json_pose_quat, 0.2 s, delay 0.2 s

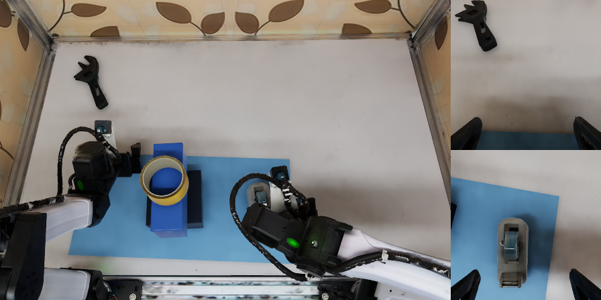R 182 -102 107, 58 9 -81, 15 -99 0, 93. L 357 287 42, 81 0 -59, 0 -100 0, 93. Camera -2 -1 857, 40 1 -92, 0 -100 -1
{"right": {"position": [0.182, -0.102, 0.107], "rotation": [0.023, -0.949, -0.074, -0.306], "gripper": 0.093}, "left": {"position": [0.357, 0.287, 0.042], "rotation": [0.000, 0.891, -0.002, 0.454], "gripper": 0.093}}

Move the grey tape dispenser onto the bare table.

{"right": {"position": [0.165, -0.091, 0.106], "rotation": [0.016, -0.961, -0.075, -0.265]}}
